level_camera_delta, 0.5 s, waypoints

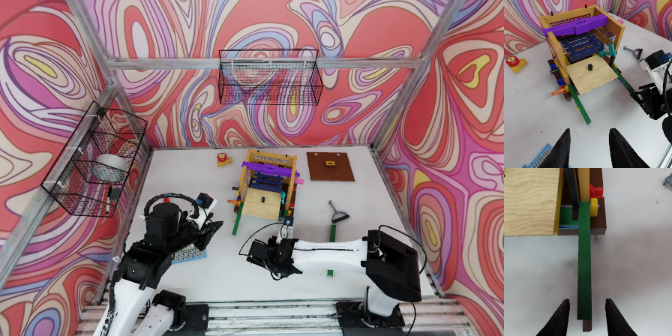R 104 829 339, 15 72 68, 97 2 -23, 35. L -113 649 331, 56 51 65, 76 -2 -65, 35. Camera 905, 0 77 63, 100 1 0

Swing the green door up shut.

R499513508500499498499 L500500500500500500501
